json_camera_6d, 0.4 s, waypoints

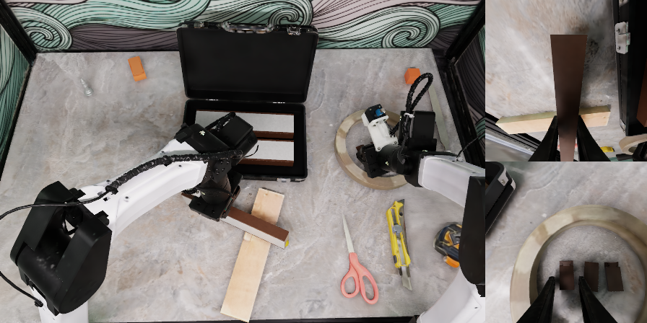R 295 -20 928, -20 -12 97, 93 -32 15, 32. L -42 97 816, 10 48 87, 45 -80 39, 22. Camera 840, 0 -45 -89
{"right": {"position": [0.295, -0.020, 0.928], "rotation": [-0.296, -0.938, -0.179, 0.935, -0.323, 0.148], "gripper": 0.032}, "left": {"position": [-0.042, 0.097, 0.816], "rotation": [-0.886, -0.356, 0.298, 0.453, -0.801, 0.392], "gripper": 0.022}}

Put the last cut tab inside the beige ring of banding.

{"right": {"position": [0.313, -0.045, 0.871], "rotation": [-0.271, -0.955, -0.124, 0.948, -0.287, 0.140], "gripper": 0.044}, "left": {"position": [-0.044, 0.099, 0.819], "rotation": [-0.889, -0.357, 0.286, 0.449, -0.799, 0.399], "gripper": 0.000}}
